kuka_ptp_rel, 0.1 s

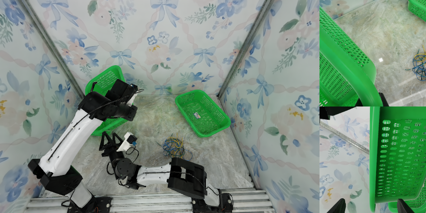R joints 77 121 75 66 50 45, 253 191 269, 89 41 21, 37 -36 -86, 66. L joints -37 101 125 -80 -13 -7, 347 96 330, 56 -15 -82, -40 -91 -10, 17. Camera -48 -24 848, 63 -3 -78, -3 -100 2

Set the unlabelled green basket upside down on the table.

R: PTP_REL {A1 0.02, A2 0.00, A3 0.02, A4 -0.03, A5 0.09, A6 -0.05}
R: GRIP(64.6)
L: PTP_REL {A1 0.02, A2 0.09, A3 0.14, A4 -0.04, A5 0.01, A6 0.02}
L: GRIP(0.0)
